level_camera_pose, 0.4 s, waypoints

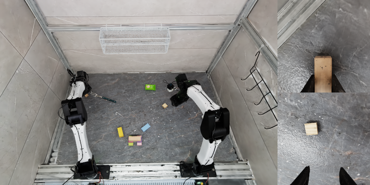R 253 861 487, -8 99 13, 84 0 54, 48. L -423 943 623, -30 92 27, 69 1 73, 23. Camera 964, 0 83 55, 100 0 0
R563715372492599513584500554048 L394736406470592527569501573023

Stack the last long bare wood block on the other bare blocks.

R563715372492599513584500554049 L394729405470592526569502572004
